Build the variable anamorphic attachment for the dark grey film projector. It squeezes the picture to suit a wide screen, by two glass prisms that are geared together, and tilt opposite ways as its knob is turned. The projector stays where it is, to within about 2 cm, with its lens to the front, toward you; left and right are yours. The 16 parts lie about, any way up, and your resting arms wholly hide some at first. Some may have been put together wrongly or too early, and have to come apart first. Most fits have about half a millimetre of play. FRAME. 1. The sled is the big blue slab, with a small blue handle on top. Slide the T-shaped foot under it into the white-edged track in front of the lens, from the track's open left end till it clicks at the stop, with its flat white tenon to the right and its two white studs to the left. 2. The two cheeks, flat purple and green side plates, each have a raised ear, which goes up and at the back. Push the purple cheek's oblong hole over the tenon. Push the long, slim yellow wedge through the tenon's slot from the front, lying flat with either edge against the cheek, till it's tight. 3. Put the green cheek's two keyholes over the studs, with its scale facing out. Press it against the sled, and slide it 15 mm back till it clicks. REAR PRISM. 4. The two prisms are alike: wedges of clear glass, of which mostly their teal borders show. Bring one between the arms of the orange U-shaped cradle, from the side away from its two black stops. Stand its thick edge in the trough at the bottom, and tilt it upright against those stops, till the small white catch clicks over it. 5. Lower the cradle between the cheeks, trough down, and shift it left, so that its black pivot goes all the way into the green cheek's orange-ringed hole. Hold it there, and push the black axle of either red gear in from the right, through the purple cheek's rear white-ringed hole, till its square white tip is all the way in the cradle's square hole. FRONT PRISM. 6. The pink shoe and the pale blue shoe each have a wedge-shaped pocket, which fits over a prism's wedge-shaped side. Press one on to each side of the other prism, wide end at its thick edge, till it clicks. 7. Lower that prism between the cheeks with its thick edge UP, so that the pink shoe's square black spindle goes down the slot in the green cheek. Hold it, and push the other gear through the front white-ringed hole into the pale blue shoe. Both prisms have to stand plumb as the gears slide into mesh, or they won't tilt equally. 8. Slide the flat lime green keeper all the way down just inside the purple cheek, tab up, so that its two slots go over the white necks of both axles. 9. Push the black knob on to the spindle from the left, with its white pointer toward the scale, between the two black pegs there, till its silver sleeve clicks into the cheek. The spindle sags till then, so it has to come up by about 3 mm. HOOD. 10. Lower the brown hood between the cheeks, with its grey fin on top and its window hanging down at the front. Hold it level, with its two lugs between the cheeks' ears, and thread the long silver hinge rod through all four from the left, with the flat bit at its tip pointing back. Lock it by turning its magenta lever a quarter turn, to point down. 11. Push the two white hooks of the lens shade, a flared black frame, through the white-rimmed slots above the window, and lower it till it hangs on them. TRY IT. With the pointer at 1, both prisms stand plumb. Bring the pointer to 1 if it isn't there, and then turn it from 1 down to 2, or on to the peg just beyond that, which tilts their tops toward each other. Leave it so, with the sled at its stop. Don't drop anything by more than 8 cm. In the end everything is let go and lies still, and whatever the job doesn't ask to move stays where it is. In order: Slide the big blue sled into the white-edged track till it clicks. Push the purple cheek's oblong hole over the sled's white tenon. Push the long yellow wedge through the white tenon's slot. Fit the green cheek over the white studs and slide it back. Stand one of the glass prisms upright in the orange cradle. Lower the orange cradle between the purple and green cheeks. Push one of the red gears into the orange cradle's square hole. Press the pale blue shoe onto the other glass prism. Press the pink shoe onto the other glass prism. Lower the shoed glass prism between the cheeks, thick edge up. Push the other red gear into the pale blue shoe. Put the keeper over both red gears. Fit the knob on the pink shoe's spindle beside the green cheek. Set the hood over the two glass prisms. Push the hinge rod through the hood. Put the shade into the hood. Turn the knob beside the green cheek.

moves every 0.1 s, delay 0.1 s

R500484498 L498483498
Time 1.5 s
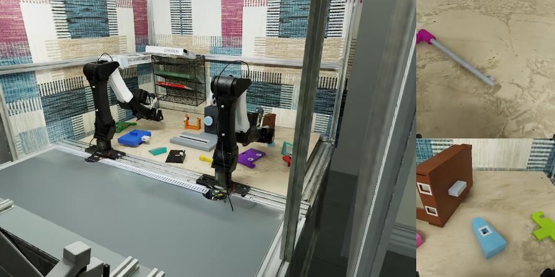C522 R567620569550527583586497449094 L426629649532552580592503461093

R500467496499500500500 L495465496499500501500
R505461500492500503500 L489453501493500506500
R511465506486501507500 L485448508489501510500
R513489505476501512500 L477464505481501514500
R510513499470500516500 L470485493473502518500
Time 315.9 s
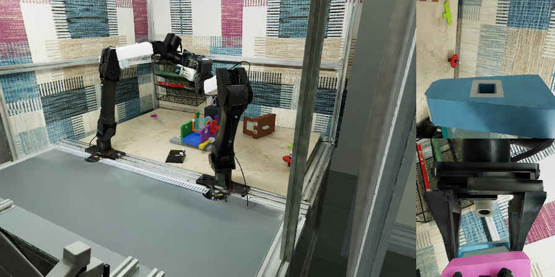C522 R487553592481487597534406494031 L494554603590534472534406494060

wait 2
R501501493
R503502487
R503503486
R503504486
R502507489
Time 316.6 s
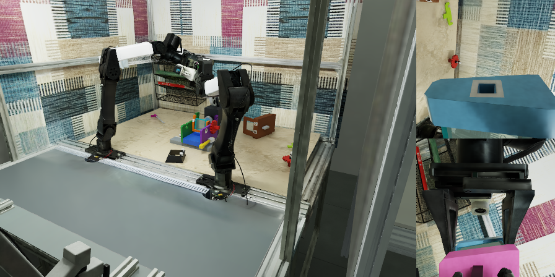C522 R488551588480485597534406492031 L494554603590534472534406494060

R502510490
R502511490497501499500
R503511491497501499500
R503511492497501499500
R504512492497502499500
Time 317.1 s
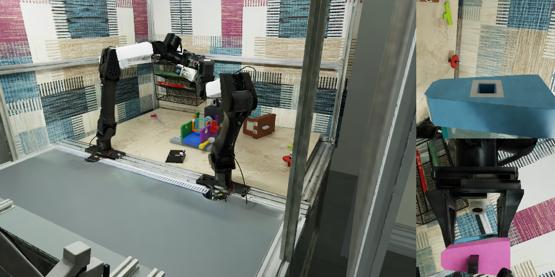C522 R488551584479483596535407491031 L494554603590534472534406494060

R503511494496502499500
R502511497496502499500
R503510500496502499500
R502511501497502498500
R502510501497501499500
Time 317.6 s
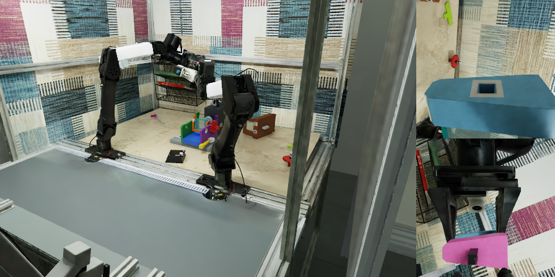C522 R488551582480483596535407492031 L494555603590534472534406495060

R502510501497501499500
R502508501497501499500
R502506501
R502503500
hold
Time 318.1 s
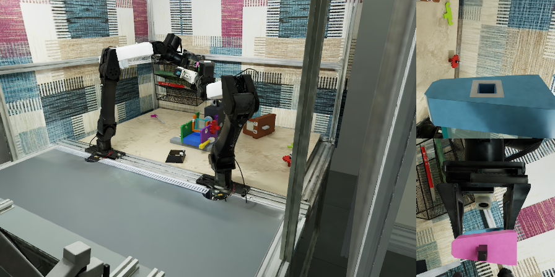C522 R489554582480487597534406494031 L494555603590534472534406495060

hold
hold
hold
hold
R501501503496498505540 L497506505508502499490
R502503506491495510540 L495511510516504498490
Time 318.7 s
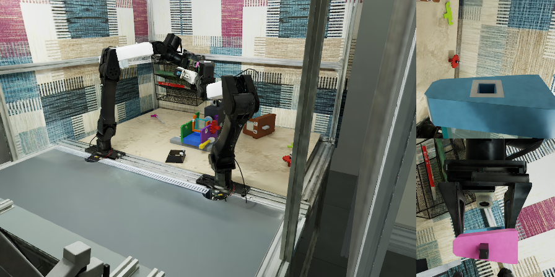C522 R489554582480487597534406495041 L494555603590534472534406494060

R502503507486493515540 L493516514522506497490
R500498506485491518523 L490519517525506497490
R496496504484490519513 L489523518526507498490
R495501502483489520500 L489524516526508498490
R495505501481490520500 L489523516527508498490
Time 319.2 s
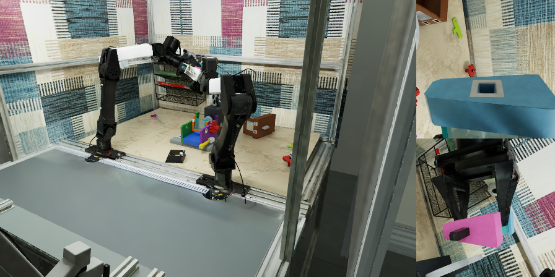C522 R492555584478499598549414510093 L491559608590537475528409468060

R495507499481491521500 L488524516527508499490
R495506498480492521500 L488524515527509500490
R495506497480492521500 L487523515527509500490
R496505496480493521500 L487525515526509500490
R496506495480494521500 L486527515525510501490
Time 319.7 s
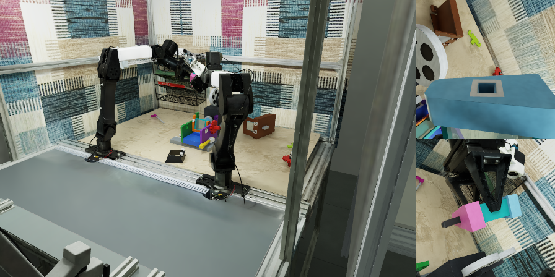C522 R494557583471514595567432531093 L487565614589541479520424438060

R496507494479495521500 L485528515525510501490
R495507493479495521500 L485526514525511501490
R495507492479496522500 L485528513525511502490
R494508492480496522500 L485528512524511502490
R493509493480497522500 L485529512524512502490
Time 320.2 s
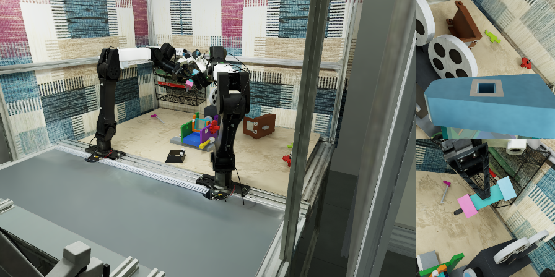C522 R495559580465527589580459544093 L482571619588545482510448415060

R493509494480497521500 L484529512523512503490
R493508494480498521500 L484528511523512503490
R493507494480499521500 L484529510523513503490
R492507494480500522500 L483532509522513504490
R492508494480500522500 L482531509522514504490
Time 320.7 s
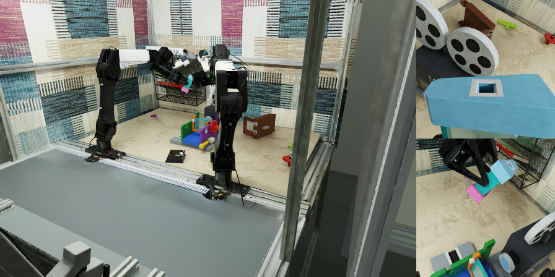C522 R495563578458539582587490549093 L477577623586549486497478403060

R492508495480500521500 L482530508521514504490
R492508495480501521500 L482530507521514504490
R491507496480501521500 L483531505520515504490
R491506496481501520500 L483530503518515504490
R492503497486500515500 L487524501512511504490
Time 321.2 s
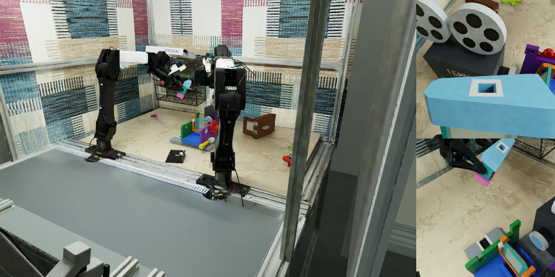C522 R494567576452547574588522543093 L472584627583554489481509402060

R492502498487500514500 L489523498511511504490
R493502498488501514500 L490523496509510505490
R493501499488501514500 L490522495509510505490
R493501499488501513500 L491520494508510505490
R493501499488501512500 L491519492508510505490
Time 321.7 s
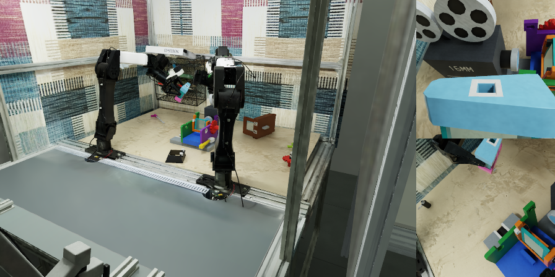C522 R493571575448552568585541533093 L469588627581557489469527409060

R494501500488501512500 L492518490508510505490
R494500500490500511500 L493517489505509505490
R495498501494499508500 L494513490502506504490
R495496501497498505500 L495509491499504504490
R495494501499498504500 L495508492497502503490
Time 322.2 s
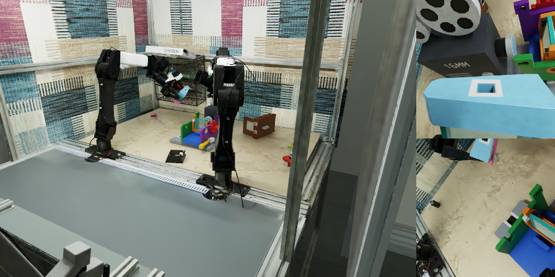C522 R493573574445555564581553524093 L468591627579560489460538417060

R496494501500497503500 L495506492496501503490
R496493502500497503500 L495506492495501503490
R496494502500498502500 L495505492496501503490
R497497501 L496504493496501503490
L497503494496500502490
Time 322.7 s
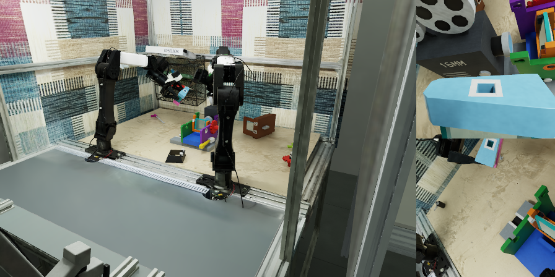C522 R492572575443553563579556525093 L467592626578561488459537417060

L498502496
hold
hold
hold
hold
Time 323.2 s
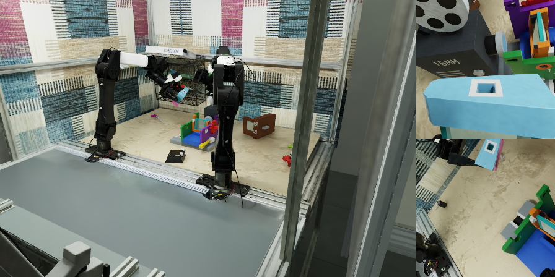C522 R492571575443553562579556525093 L467593625577562486458534416060

hold
R500504500495502504500 L501503495506505500490
R499507499489504509500 L501506490512510501490
R497510498484505513500 L504507482518514502490
R496511496481506515500 L507507478521517502490
R496510495480506516500 L511505472523517503490
R496508495479507516500 L514503470524517502490
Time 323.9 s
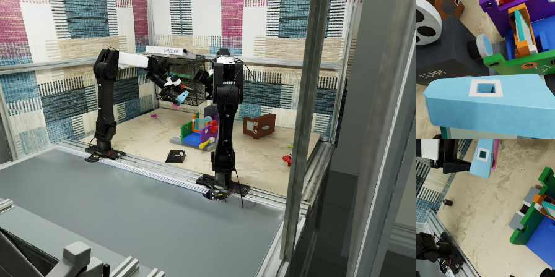C522 R491575574440556557573567511093 L468595618574566484446543427060

R496508495479507516500 L515502467524516502490
R496508494479507515500 L515501467524516501490
R497506494485505511500 L511500482519510501490
R497505494484506511500 L511500483520509500490
R496505495483506512500 L512500480521510499490
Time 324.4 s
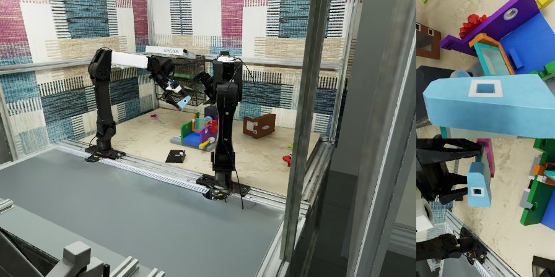C522 R490578573435558549561578488093 L472596601568571483431555452060

R497504496487505510500 L509501486518507499490
R498506496485506511500 L510498481519509498490
R498506495483506512500 L510497480521510497490
R497508494480507513500 L510497474524512496490
R496508494478508514500 L510495468524514496490
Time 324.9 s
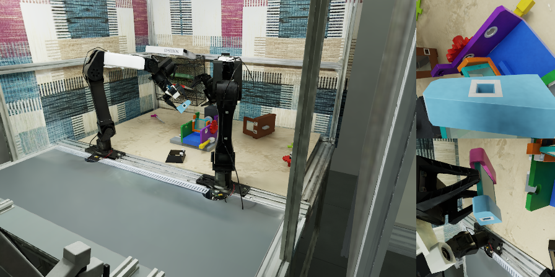C522 R489580572431558544549581469093 L474596589565574487425561474060

R496506493478508514500 L508493470525513494490
R496504494479508513500 L508493476524510493490
R497503495484506510500 L508494488520506494490
R497503495485505509500 L509494493518505493490
R498502495487504508500 L510493496516504493490
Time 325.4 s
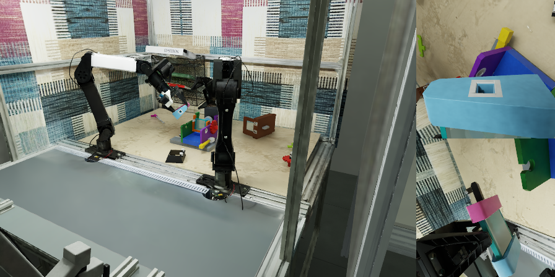C522 R488582571427558537534577446093 L473596573565575490425566503060

R499502496488504507500 L508494495515504493490
R499502496490503506500 L509492495513503493490
R498502496491503505500 L510491498512502493490
R499501496493502504500 L511491502510500493490
R498502496489503506500 L511493505508499494490
